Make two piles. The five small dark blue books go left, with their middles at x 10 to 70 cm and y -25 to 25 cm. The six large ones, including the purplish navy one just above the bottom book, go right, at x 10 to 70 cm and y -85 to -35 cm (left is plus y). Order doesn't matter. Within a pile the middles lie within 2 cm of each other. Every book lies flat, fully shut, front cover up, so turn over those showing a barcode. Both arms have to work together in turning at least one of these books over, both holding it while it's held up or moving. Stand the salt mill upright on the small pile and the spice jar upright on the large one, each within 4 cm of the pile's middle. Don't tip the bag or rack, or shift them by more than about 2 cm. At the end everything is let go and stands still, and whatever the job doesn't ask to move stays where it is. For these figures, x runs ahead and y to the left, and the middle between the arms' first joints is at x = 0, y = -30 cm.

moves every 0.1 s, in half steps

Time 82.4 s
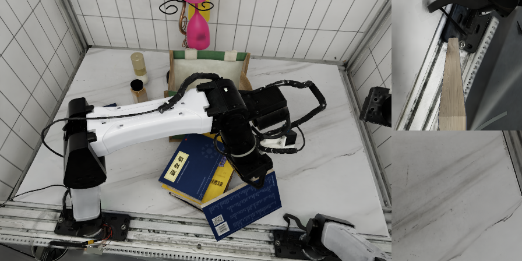C557 R602607339519575563596499473000 L540634307544584468532452418009

L426350567534482453491
L420366569542480454491
L416378574548480456491
R500500498 L405390585561476458491
R500502498 L398396595569474462491
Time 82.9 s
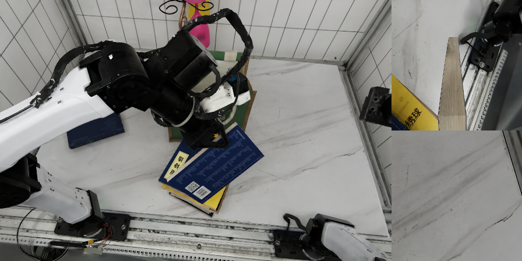C557 R602607339519575563596499473000 L518609319567574497532467411009

R459508494496482500500 L383412605582468471491
R417514487492462501500 L376424613591464480491
R370514479492438501500 L368440616596458493491
R349510469494426501500 L362444621600452501491
R341508456496420500500 L358450623600444515491
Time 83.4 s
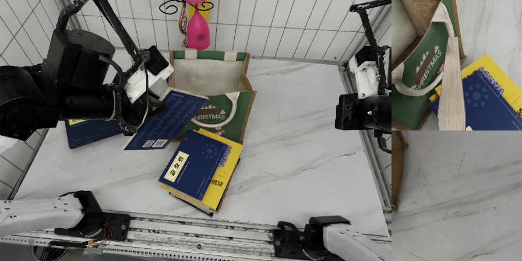C557 R580607337494575566599499510000 L487601335565559548553510416009

R341510448496418500500 L354452623600438523491
R342504442498418502500 L365472626590436536491
R344500442500418502500 L375494630580436547491
R358502436500424502500 L395524630561442557491
R366500434502430502500 L411546628548448562491
